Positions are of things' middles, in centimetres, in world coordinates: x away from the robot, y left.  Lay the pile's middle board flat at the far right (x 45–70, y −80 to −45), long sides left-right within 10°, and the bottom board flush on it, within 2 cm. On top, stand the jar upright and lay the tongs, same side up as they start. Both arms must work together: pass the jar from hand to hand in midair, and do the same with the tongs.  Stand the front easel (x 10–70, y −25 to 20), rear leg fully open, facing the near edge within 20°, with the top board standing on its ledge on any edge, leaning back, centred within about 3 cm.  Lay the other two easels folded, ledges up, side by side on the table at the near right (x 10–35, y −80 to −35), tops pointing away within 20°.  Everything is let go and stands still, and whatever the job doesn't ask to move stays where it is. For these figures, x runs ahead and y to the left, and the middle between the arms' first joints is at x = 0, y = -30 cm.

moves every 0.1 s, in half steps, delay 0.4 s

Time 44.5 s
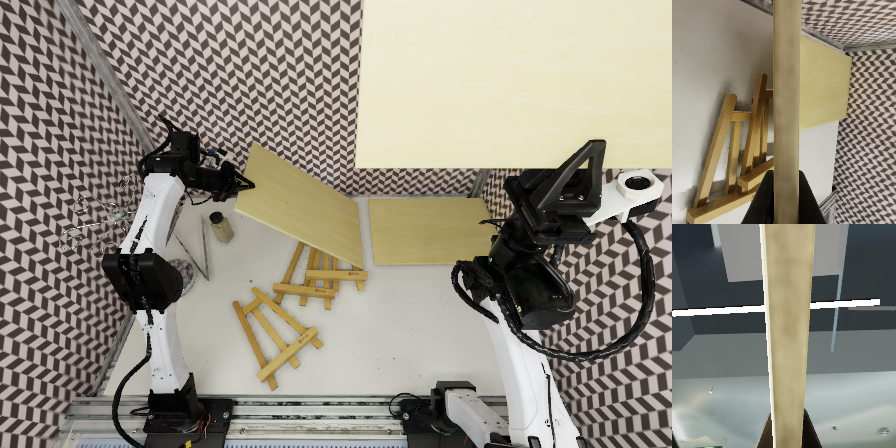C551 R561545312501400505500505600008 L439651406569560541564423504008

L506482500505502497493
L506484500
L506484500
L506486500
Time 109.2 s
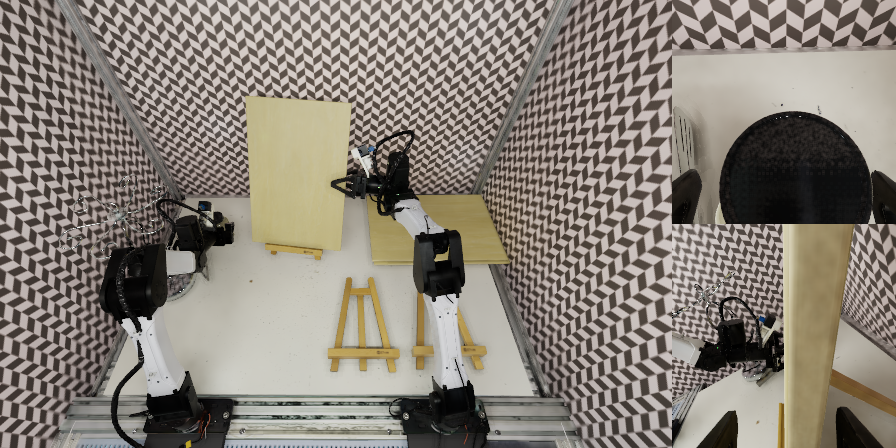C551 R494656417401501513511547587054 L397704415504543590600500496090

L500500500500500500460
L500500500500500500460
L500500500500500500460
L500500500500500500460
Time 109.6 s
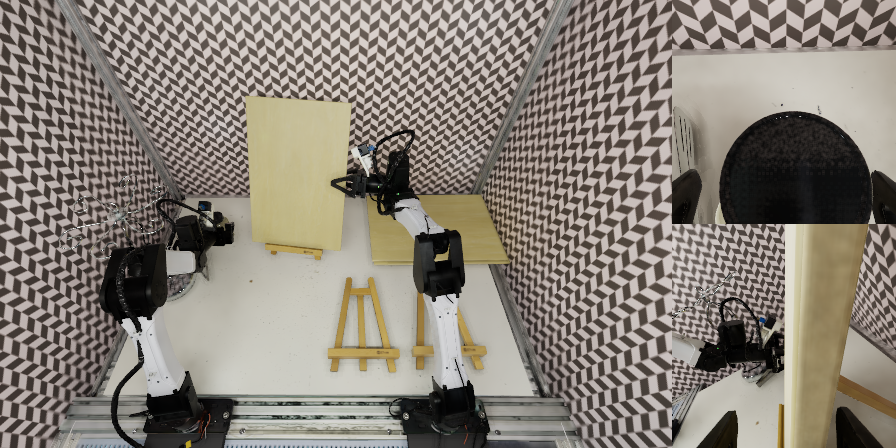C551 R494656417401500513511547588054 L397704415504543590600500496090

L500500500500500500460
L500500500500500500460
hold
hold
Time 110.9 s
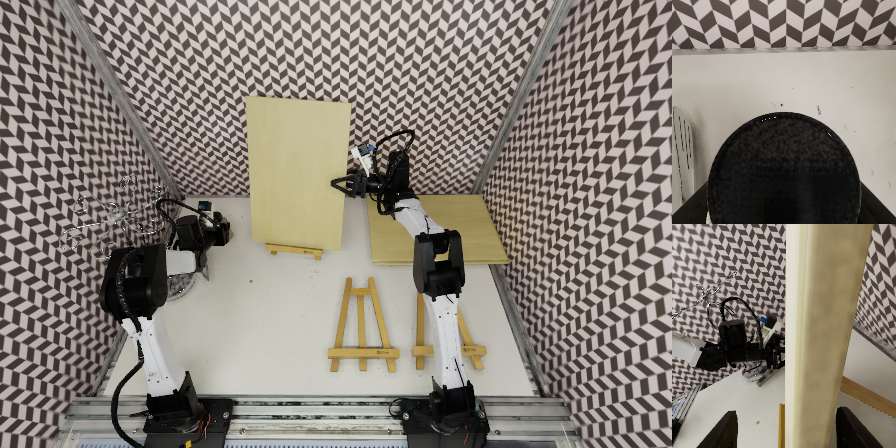C551 R494656417401500512511547588054 L397704416504544590600499496059

L598428418499514504490
R510494502504508501500 L617436400498530501490
R521488505510514502500 L619438396498542501490
R548494500508522502500 L616430404502554500490
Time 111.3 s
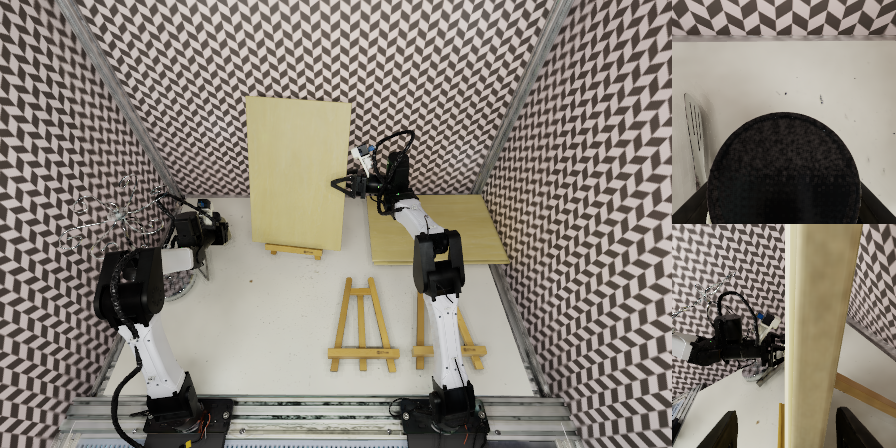C551 R494656417401500512511547588054 L400699411500551586600501499059

R572488492506528500500 L622422410508564500490
R587474473513526497500 L629426417511574497490
R587454458526522494500 L639436418512582495490
R555462423536510489511 L641448416510584494490
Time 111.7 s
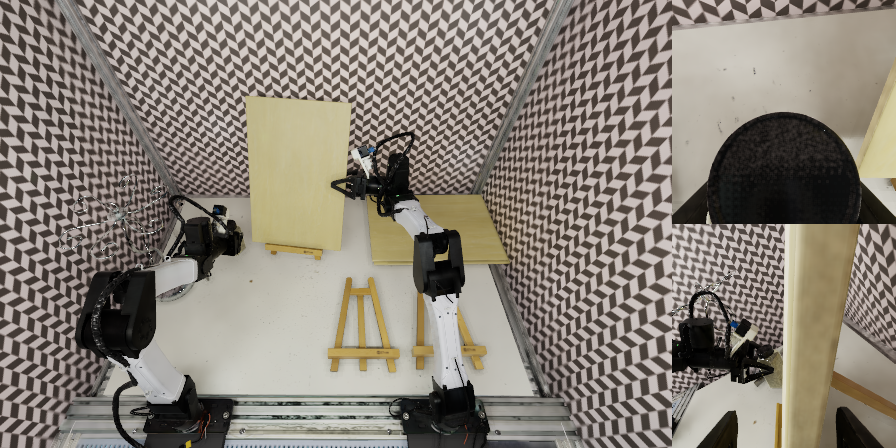C551 R495660417401500514513547588054 L418693395515556581598500481059

R521486394539500485511 L642454413510584494490
R493512368540492481517 L641450408510584492490
R473526355542486480511 L638442405511584488490
R457532346546478481516 L632428406514582487490
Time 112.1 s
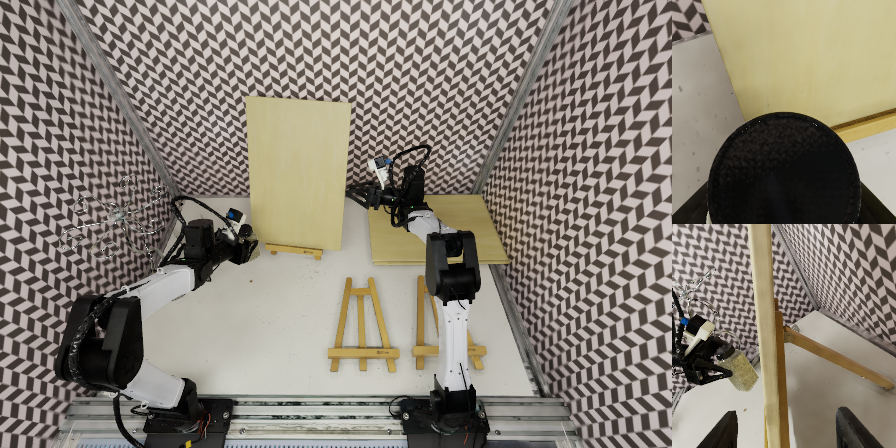C551 R509663412403503525524545586059 L436686384542555572586499450059

R450534343550472482510 L629414409519580484490
R451532345549470486506 L623410416521574483490
R453530345547470487500 L614416420519570482490
R452522364539476492500 L594428433515558483490
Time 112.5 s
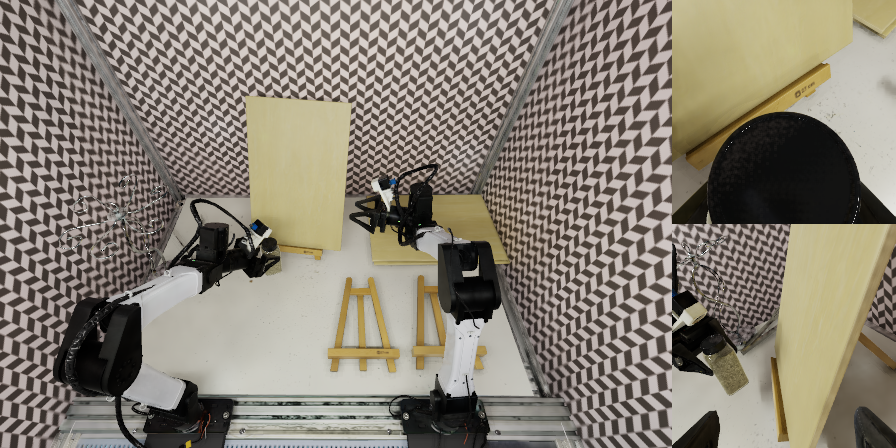C551 R507669392403509522523529593079 L456687371567556549562495421059

R448516379533480494500 L576440445512548485490
R441510417521486497500 L554456460507536487490
R435508448515494498500 L539466469507528489490
R435502473510498501500 L524468477507520489490
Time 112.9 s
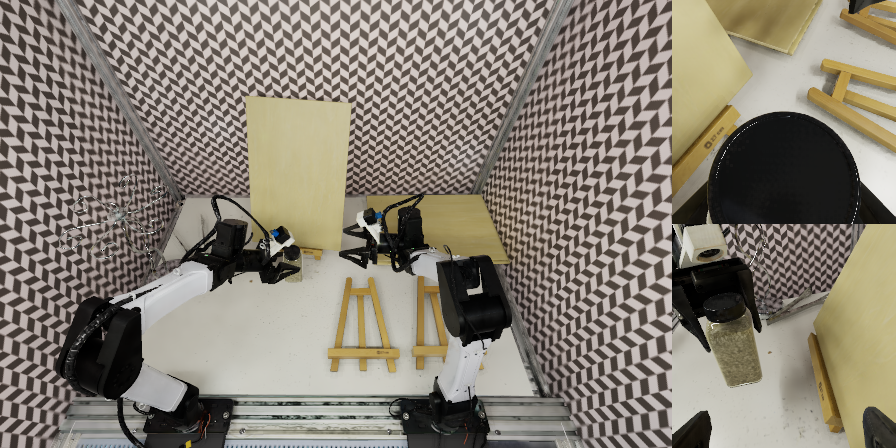C551 R499676369401513509510508599084 L473678361582550527533497406059

R438508484504500499500 L517466484507514489490
R449516489 L514466487507512489490
R458516493494502499500 L513466489507512489490
R470506496 L513466489507512489490
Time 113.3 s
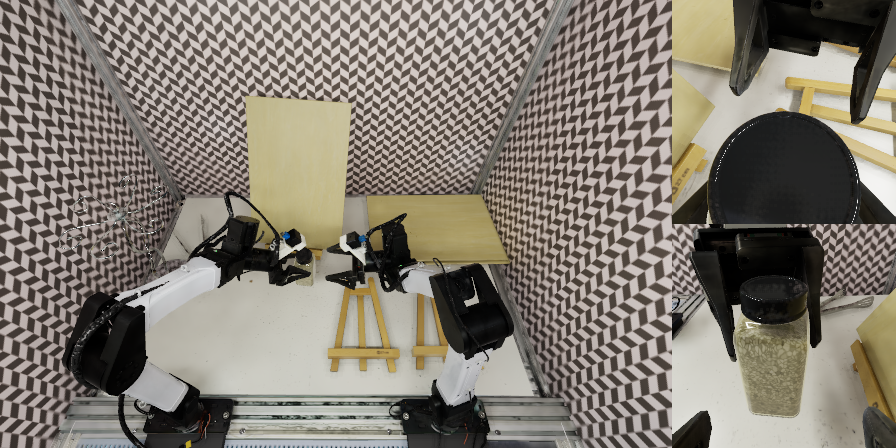C551 R488678358401513501501498600084 L479677357586548518522497403059

R478498498 L513466489507512489490
R487496501 L511468490506510491490
R494494500 L508474492506506493490
R498496501 L505482495503504497490
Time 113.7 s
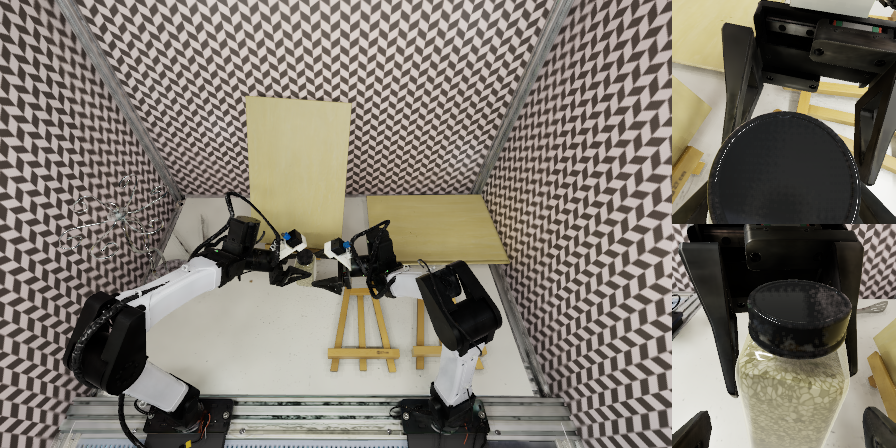C551 R480681356401514500499499600084 L479677357586548517521497402059

R498498500 L501488496
L500490500
L498494500
L498496500
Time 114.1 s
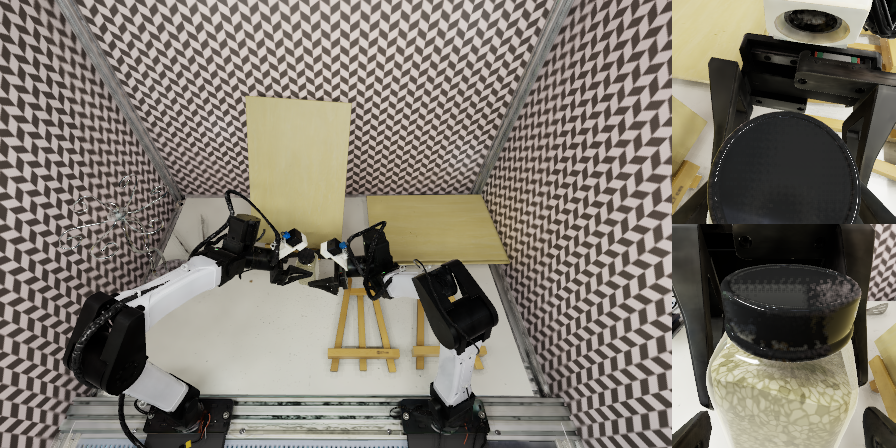C551 R479681356401513500500498600084 L481674356588544514517498401059

R499498498 L498496500
R499498498 L498496500
R499498496
R501498496
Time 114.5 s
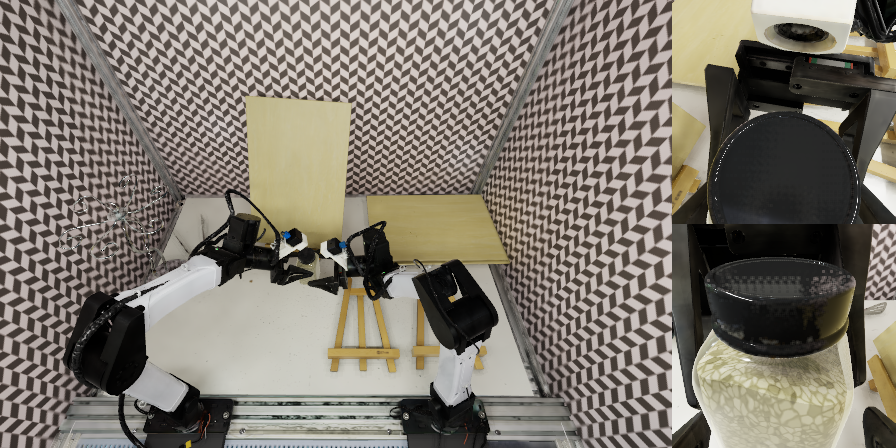C551 R479681357401514501501499600084 L481673356589544514516498401059

R500498498
hold
hold
hold
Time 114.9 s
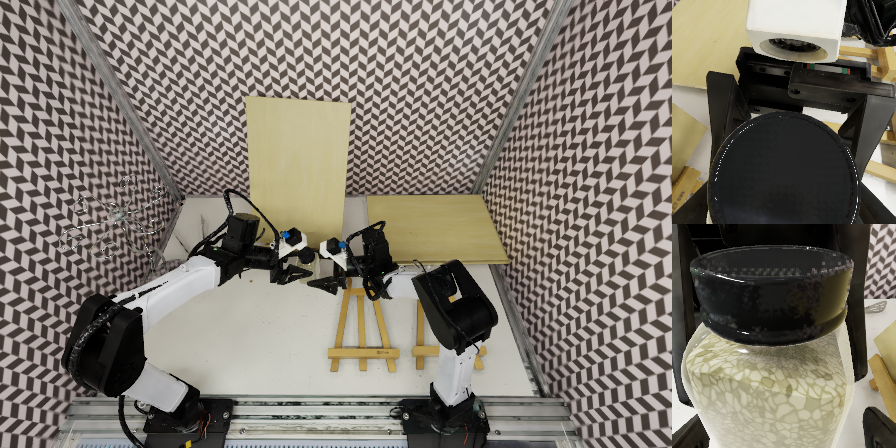C551 R478681356401514501501500600084 L481672355589544514516499401059

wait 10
R500498498500498500460
R500498498500498500460
R500498498500498500460
R501498504500502498460
R501498504500502500460
R501500504500502500460
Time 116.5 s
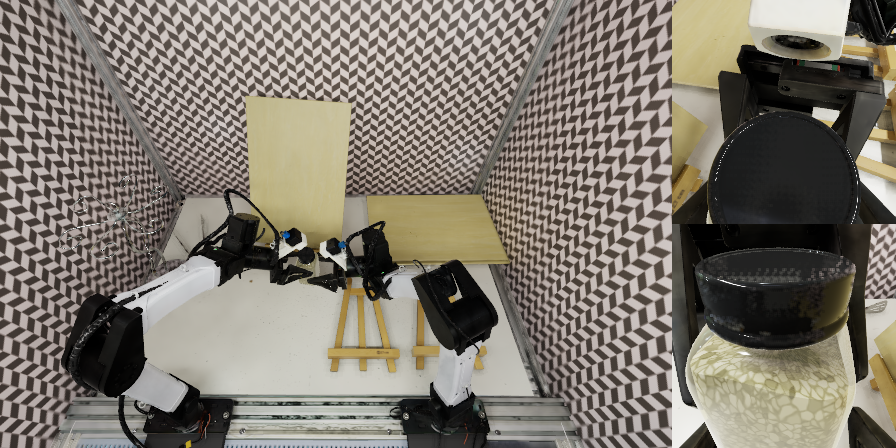C551 R478681356401513500500500600054 L481672356589544515517500401059

hold
hold
hold
hold
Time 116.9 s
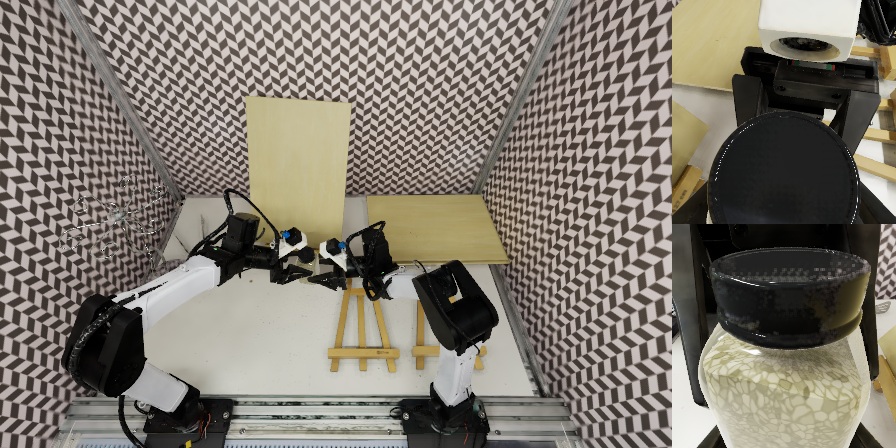C551 R478681356401514500500500600054 L481672356589544515517500401059

hold
L500502498500500500522
L500502498500500500523
L499502498500500500520
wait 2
L498504500
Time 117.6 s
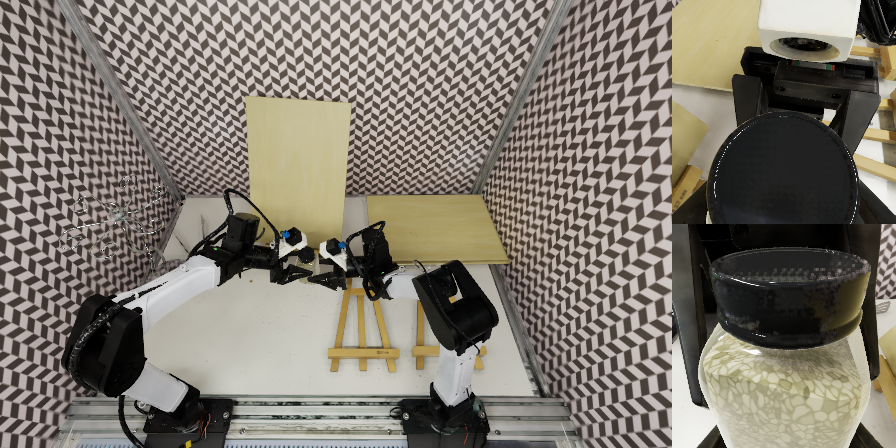C551 R478681356401514501501500600054 L481672356589544515517500401079

L498506500
L500506500
L500506500
L498506500
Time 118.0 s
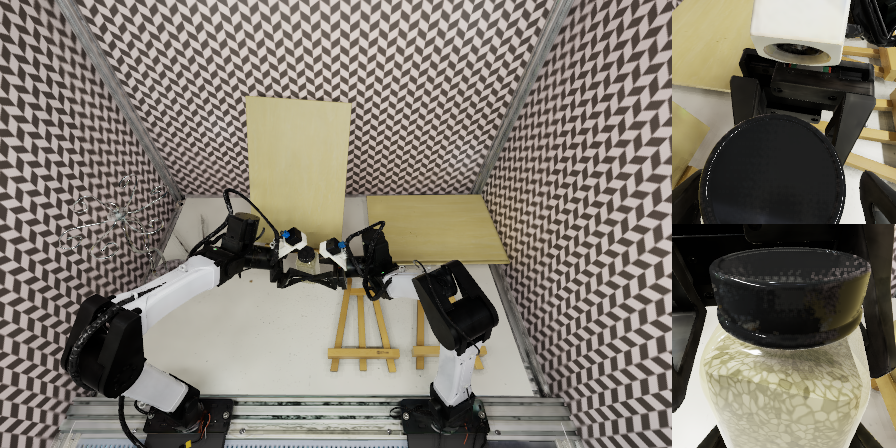C551 R478681356401514501501500600054 L481672356589544515517500401080

L498506500
R511500490500494500490 L488510489493502502500
R520504485500492500490 L476512479491504504500
R544502499500498498490 L448506495488490507500
R566502515500506498490 L422498513489476512500
R581502546502520499490 L396510535483452516492
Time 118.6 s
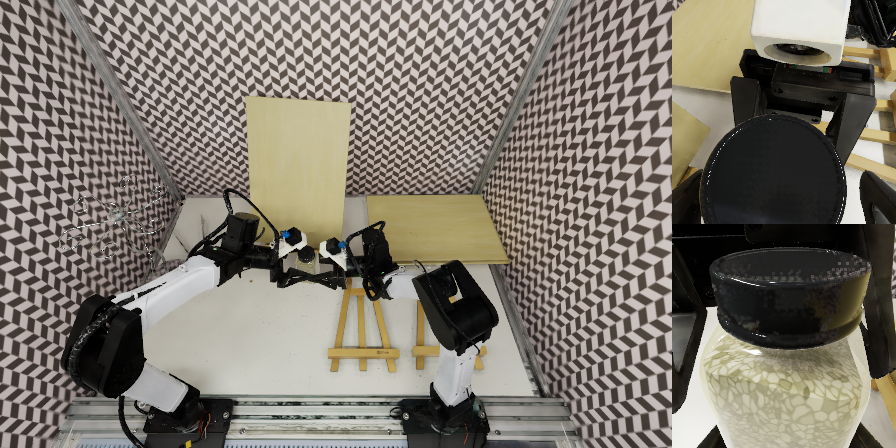C551 R478680356401514501501500600054 L481672356589543515517500401080

R584502565504528499490 L383532544478434523492
R582508583502534499490 L370562549471418526486
R579514595503538497490 L361578551466406526490
R580524607501544496490 L352582555469398523486
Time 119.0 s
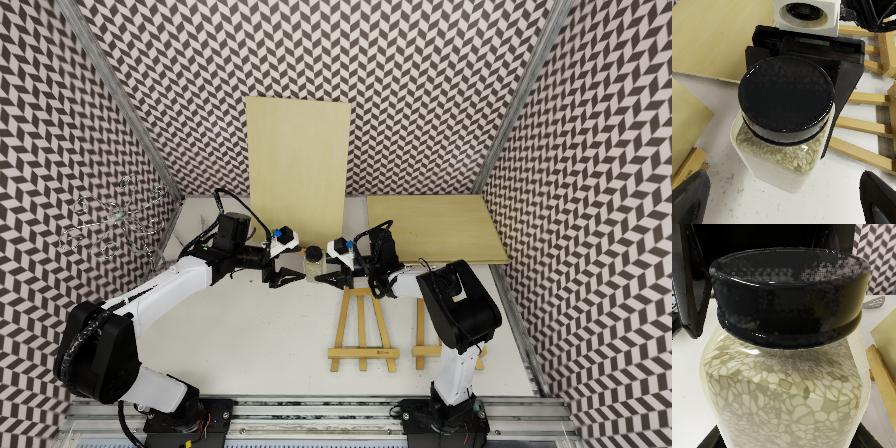C551 R487682359401514504504501600054 L472670357587545521525498403077

R579530617499548496490 L346572560476392523491
R582526622499550498490 L338562562483388518485
R586522625500550498490 L331554562489386518489
R588518626502550499490 L326548557497384514486
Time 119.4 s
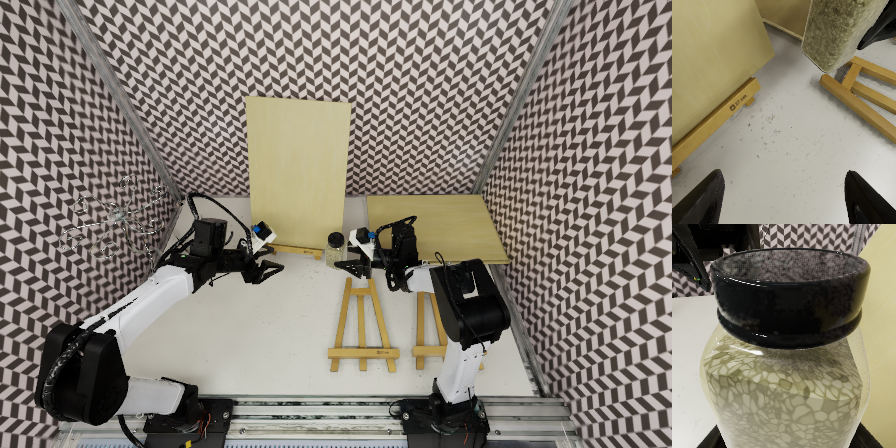C551 R500683372403514522522500598054 L453679362568559544561490421060

R592518625502552499490 L324544552501382513491
R595520621502552500490 L326542544505384512495
R597520620502552500490 L327544538510386511500
R599520620502554500490 L338552527508396510500
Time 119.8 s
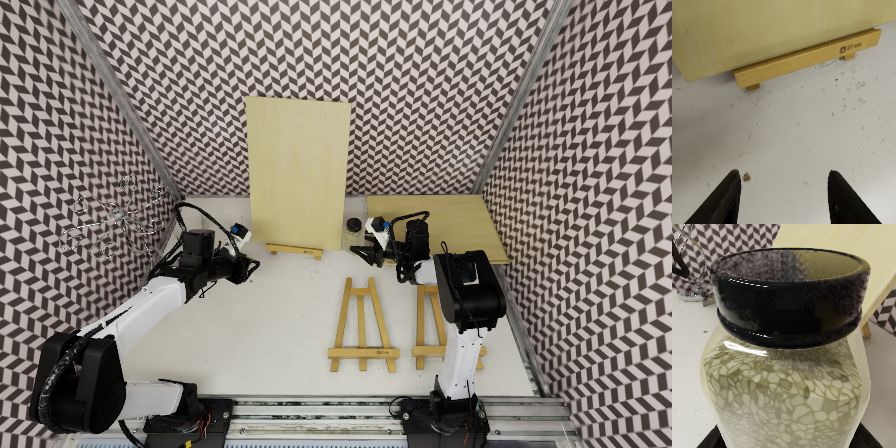C551 R513688389411516543544501590054 L432689369533569564592491462042

R604520619502556500490 L349554517508404510500
R603516615504554501490 L373544511507422512500
R603514613506552501490 L393536506507434512500
R590516600510544501490 L421526500506452510500
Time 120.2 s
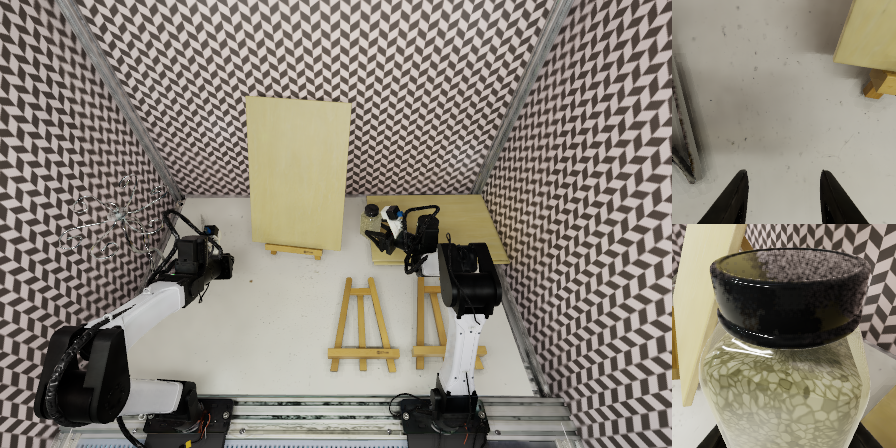C551 R527693406424516563564502577054 L410697374496569572599495511037

R579518586512538501490 L439520497502464509500
R555532560508528500490 L456514495500476508500
R538542539506520500490 L464510495498482508500
R525540523504514499490 L470510494498484508500
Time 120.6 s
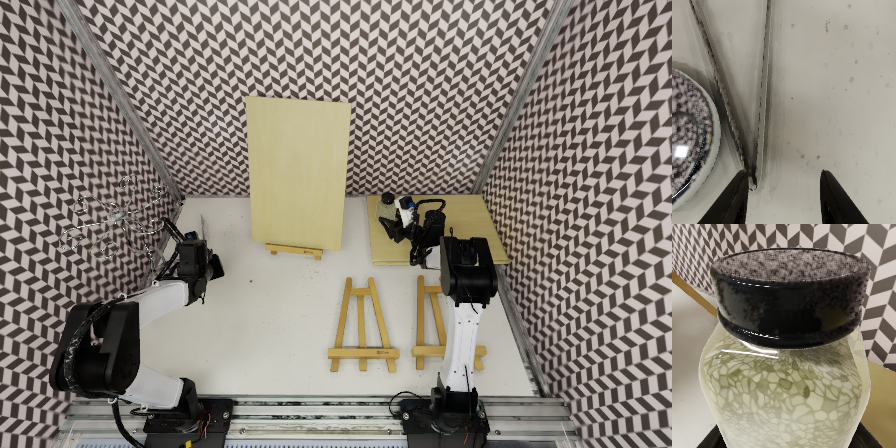C551 R541696422440515579580501560054 L397704375472568568592497540037

R518534517504510499490 L472510495498486508500
R516518517507508498490 L474512495496488507500
R516504517507508498490 L475512494496488507500
R515504514505508497490 L479510495497490505500
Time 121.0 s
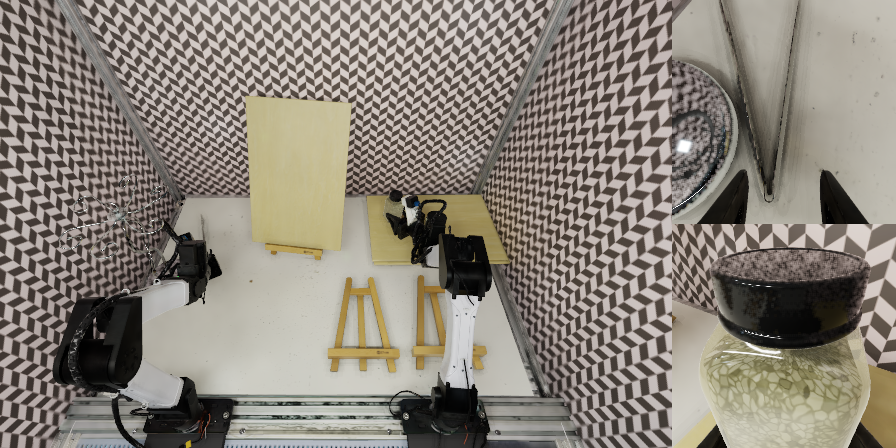C551 R546705428447515583585502553054 L394704375469567568589497545037

R515506512504508499490 L485504496499492504500
R515506512504508499490 L492500500
R514504512504508499490
R514504512502508499532
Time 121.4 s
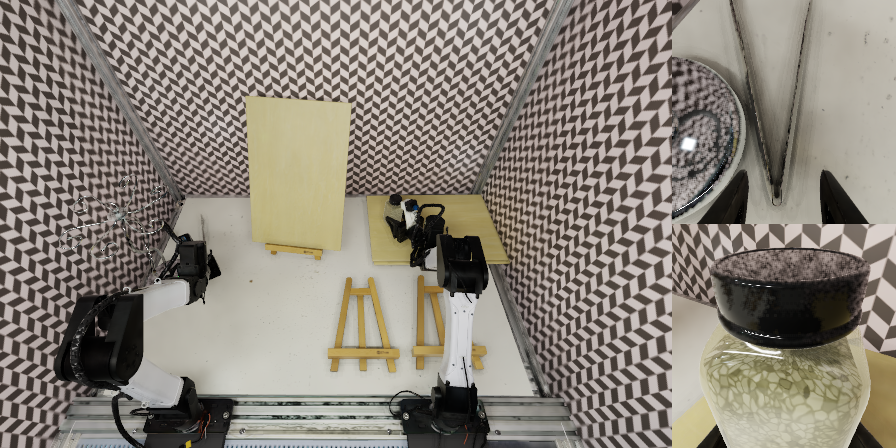C551 R546707428447515584585502553054 L392705375465567566588499548037

R514504512502506499532
R514504512502506499528
R513514507498506500500
R510524501494506499500
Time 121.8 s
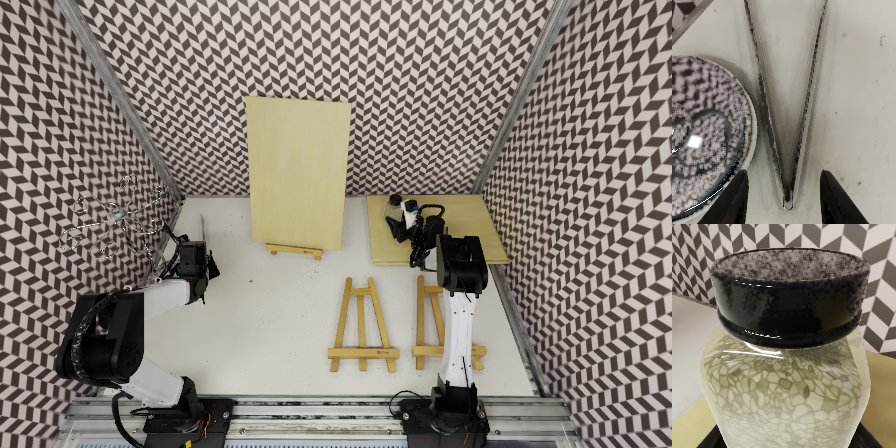C551 R546707428447514584585501553056 L391705375462566565586500550037

R507524498492504500500
R503516497
R501512496
R499510496
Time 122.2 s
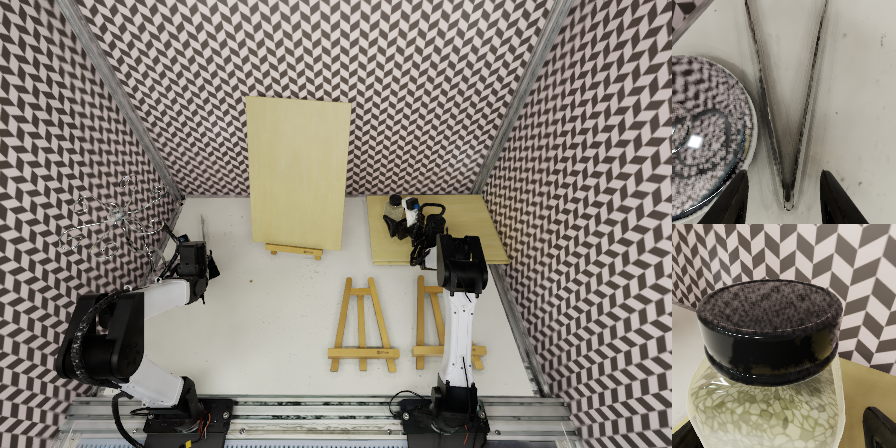C551 R548706430449512585586499551084 L391705375462566565586500550037

R499510496
R499508496
R499506498
R499504498
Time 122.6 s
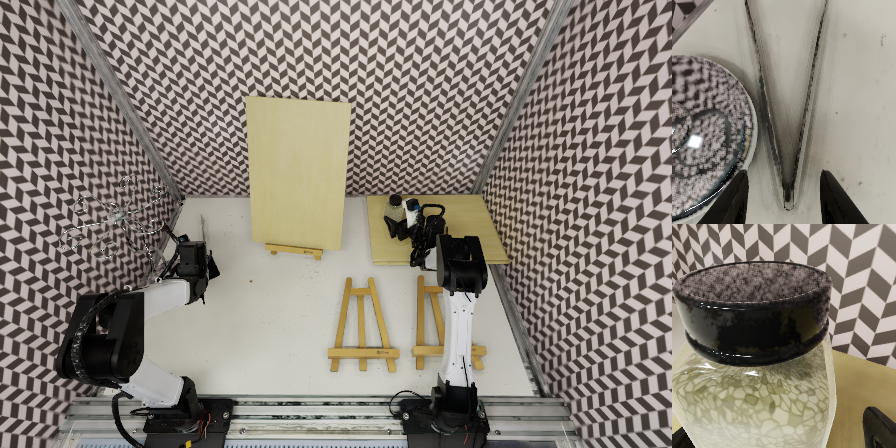C551 R548707430450513586586500550084 L391706375462566565586500550037

hold
hold
hold
hold
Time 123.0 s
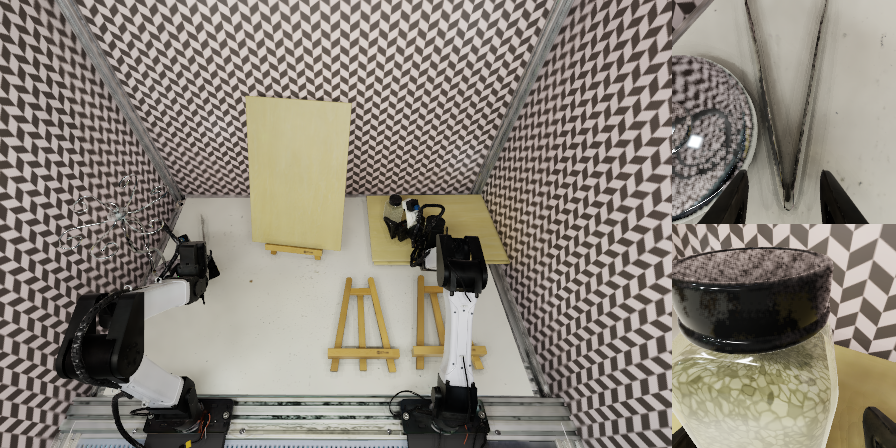C551 R548708430450514586586501550084 L391706375462566565586500550037

hold
R501490490504496499500 L501496511506502500500
R503482480509494498500 L499496518510500501500
R519480459507496498500 L497514520508500500500
R531468444507496498500 L496532515
R537456427500498500500 L493546511502498500500
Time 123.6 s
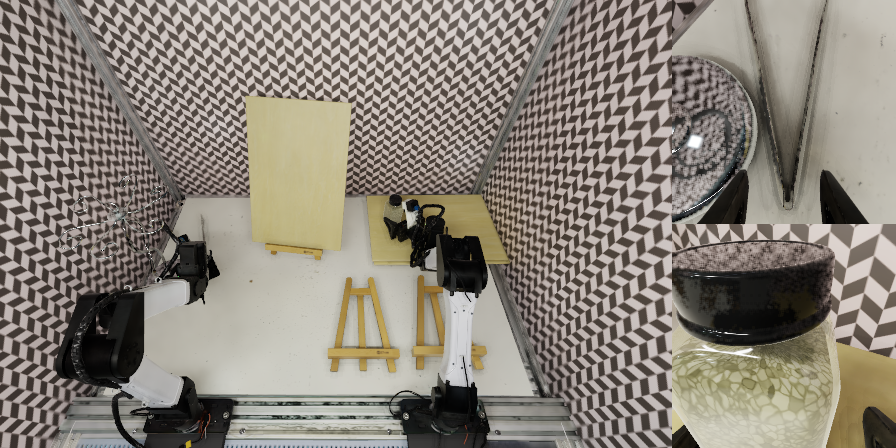C551 R548708429450515585586501550084 L391705375462566565586500550037

R536446423495500503500 L495550505500498500500
R521410427 L496548499498498501500
R505378433506496501500 L496546493496498501500
R495362447513494499500 L496536491
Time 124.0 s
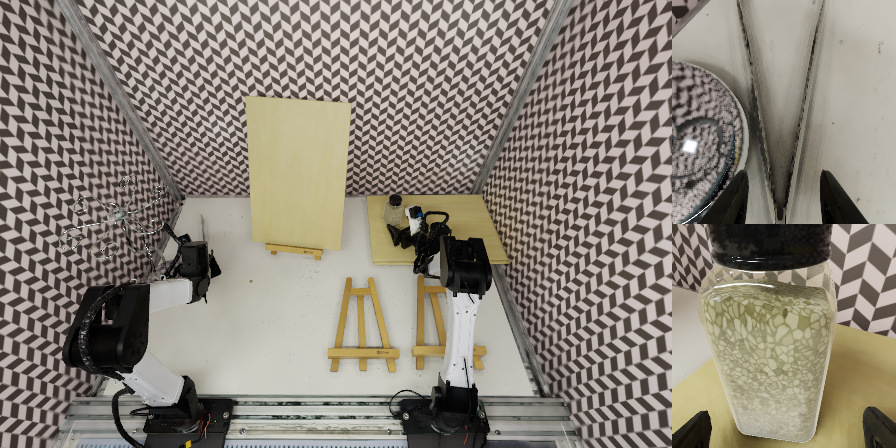C551 R553710421451517585587501550084 L390709378462564566586498551037

R493368455515494498500 L495528486
R496406468511496499500 L495520486
R496438474506496500500 L496514484
R495466486 L498514483
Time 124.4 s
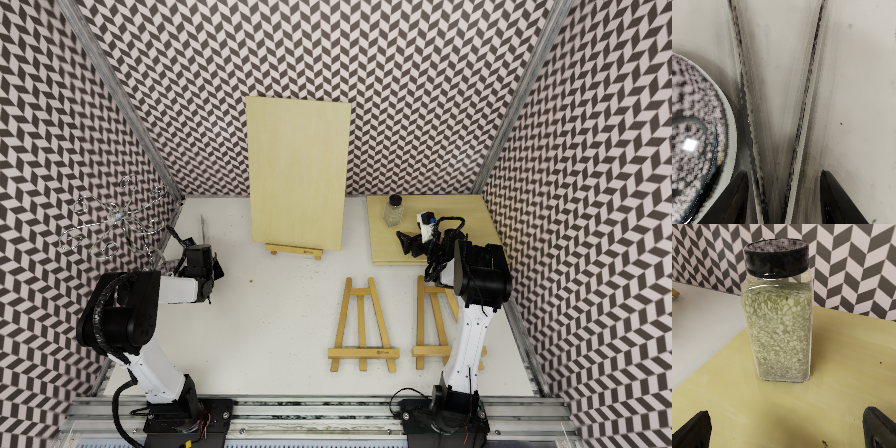C551 R557698409452519586588503548084 L390716379462565566586499551037

R494476490 L498516483494500500500
R495476495504496499500 L499516481494500500500
R495472495506496500500 L499516481494500500500
R495470497506496500500 L498514483494500500500
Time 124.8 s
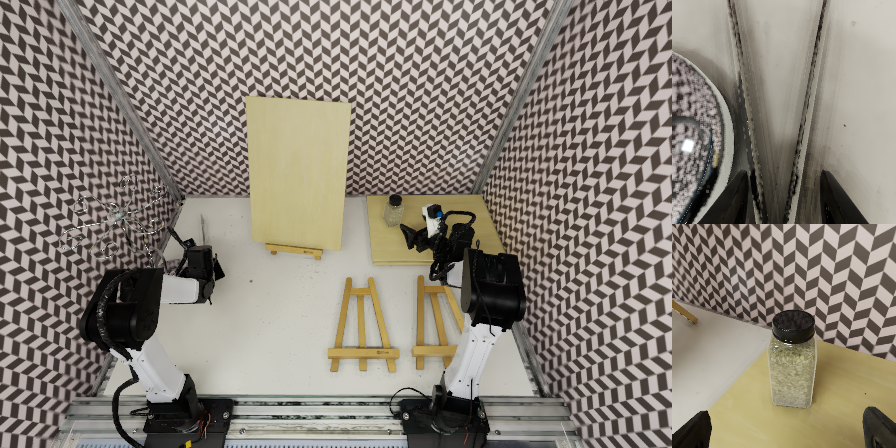C551 R557688405452516586587501548084 L390716380462564566586498551037

R495470497506496500500 L498508491
R497472497506496500500 L499502496
R497480497
R498490500
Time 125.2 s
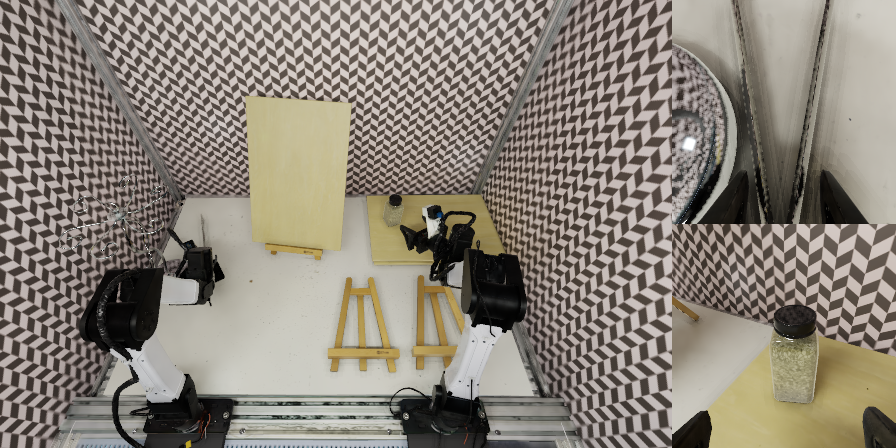C551 R557689405452516586587502549084 L390718378462566565586499551037

hold
hold
hold
hold
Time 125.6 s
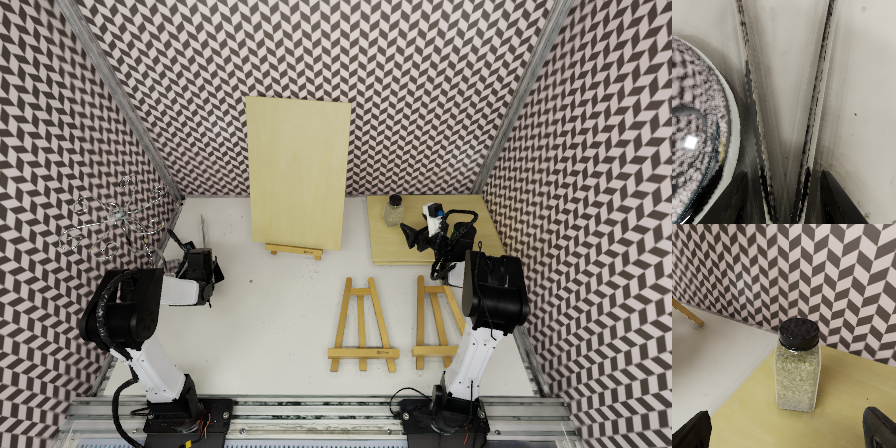C551 R556685404450514586586501550084 L390718378462566565586499551037

hold
L500498500500500500464
L500498502500500500464
L500498502500500500482
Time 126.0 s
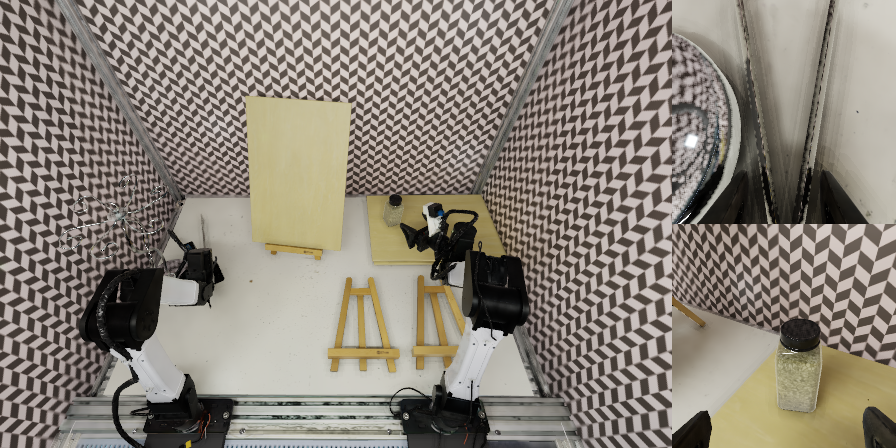C551 R556685404450514585586501550084 L390718378462566564586500551037

L500498502500500500491
L500498502500500500490
L500498502500500500491
hold
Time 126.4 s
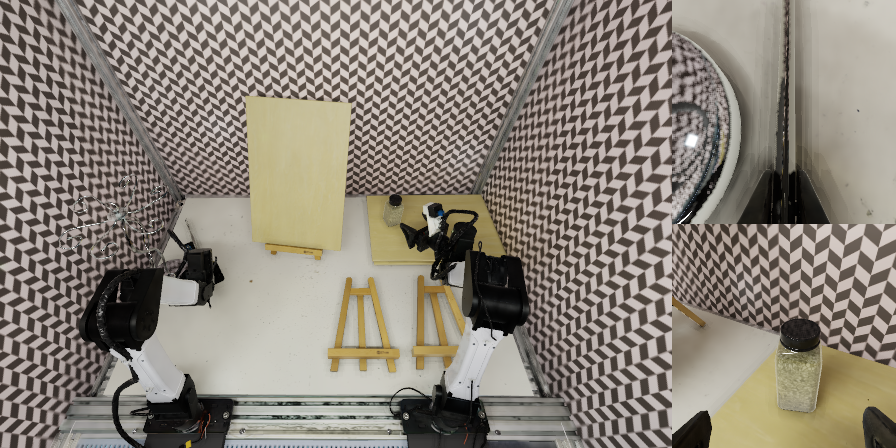C551 R556685404450514585586501550084 L390718377462566564586500551011

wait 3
L501500490494500500491
L502502478486498498491
L505478479488502499491
L511456482490506499491
L526436480496518501491
L541418486502530500491
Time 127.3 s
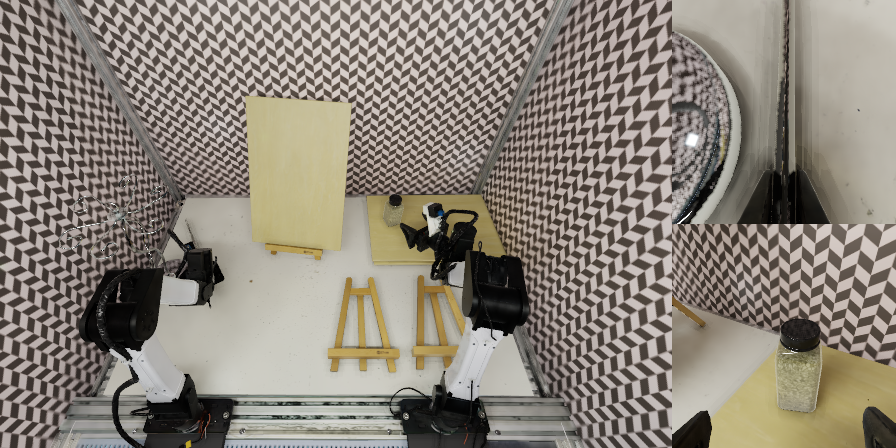C551 R556685404450514585586501550084 L390718377462567563586501551011

L559410470508546500491
L574416447508556500491
L584428422506566500491
L590432416508572500491
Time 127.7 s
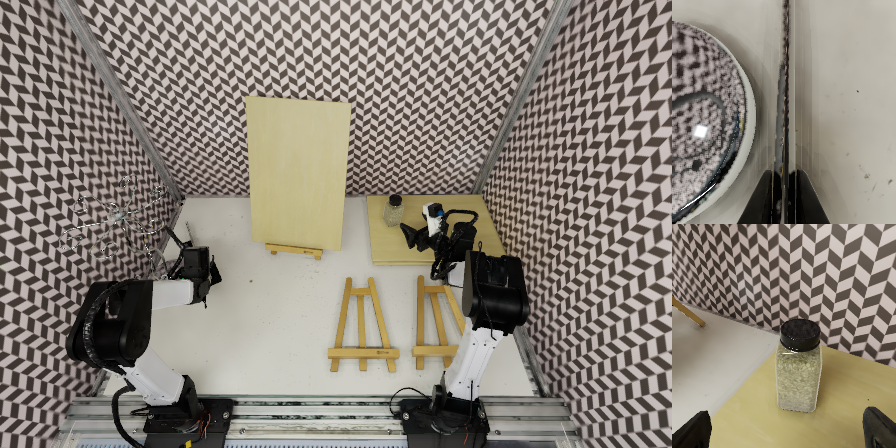C551 R556685404450514585586501550084 L391711373465571561588503547011

R481526487488492489500 L593428419513574497491
R461550474475482477500 L595424421517576496491
R426534458474466466494 L599426435519580499491
R392502447476452463494 L603430444518582501491
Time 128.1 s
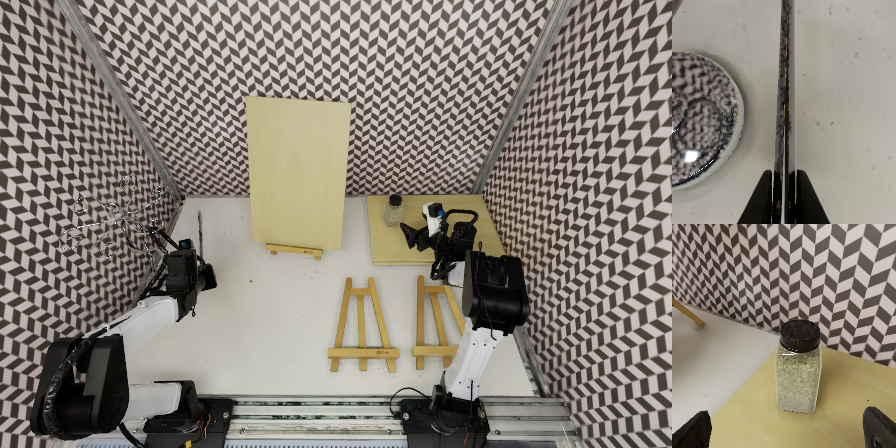C551 R556685405450514585586500550084 L400696362484567572598500522011

R367472437483440461491 L609450460510586502491
R363462430485436461494 L612458473503588503491
R372470420484434459491 L612460490503592505491
R378480411482432458494 L610462497503592505491
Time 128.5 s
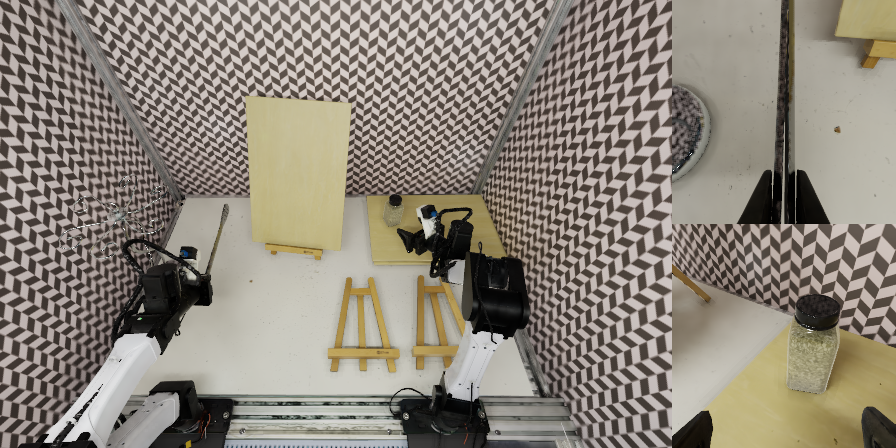C551 R549688402445529578581495559079 L412683351511559580599500487011

R379478401483430463491 L610472497503594505491
R377472392482428466494 L606478496501594502491
R382466381476432473493 L602474495504592501491
R388466374469436477500 L599470499505592497491
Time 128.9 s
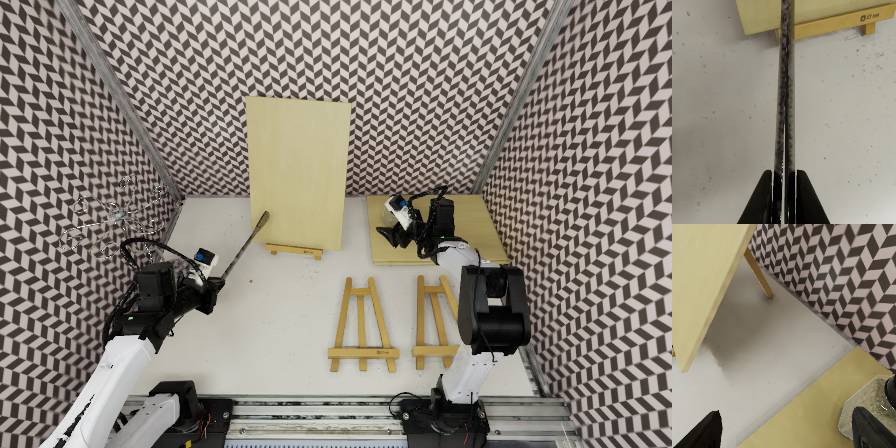C551 R528676396431542559556480580069 L425681348539563567587500450011

R402486367457444473500 L597470500507584496491
R411510364446448468500 L593472501506578493491
R417534371450456462500 L583472499506564491491
R423546383457460458500 L574472500506554491491
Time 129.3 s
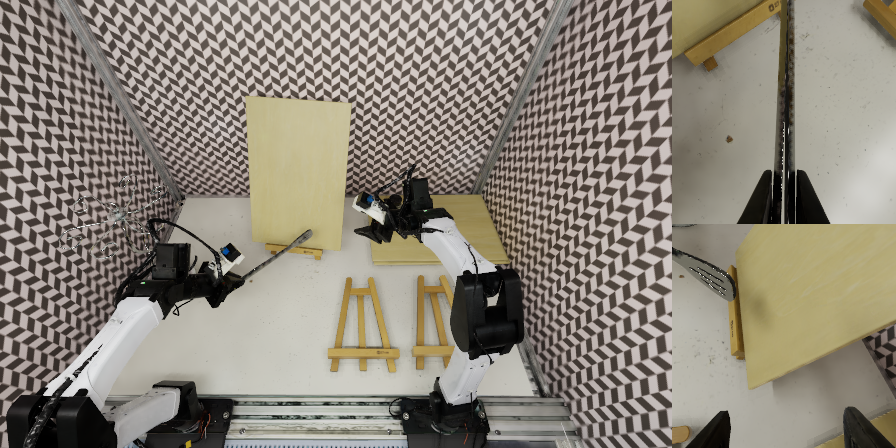C551 R508664384423554534523474594061 L438681348559569541559498419011

R438562404468470463500 L556476498507540489491
R450570427479476470500 L546478499505530489491
R476588448479488478500 L534482496503520488491
R488596466480494482500 L528482497501514488491
